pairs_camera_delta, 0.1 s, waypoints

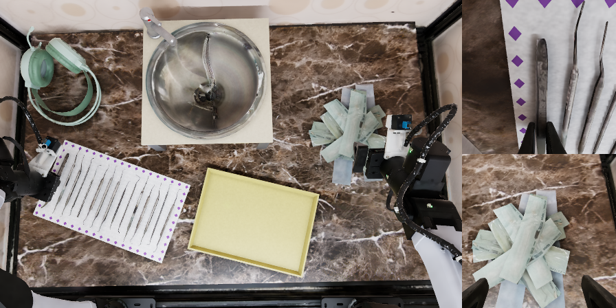R 346 -20 775, 1 -52 85, 100 -3 -2, 94. L -470 75 870, 3 7 100, 94 33 -5, 9. Camera 885, -2 -13 -99

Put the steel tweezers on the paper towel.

R: position x=+0 y=+1 z=+0 rotation rx=+0.3 ry=+0.0 rz=+0.0 | L: position x=+4 y=-5 z=+1 rotation rx=+1.0 ry=+1.2 rz=+0.1 grip=-9
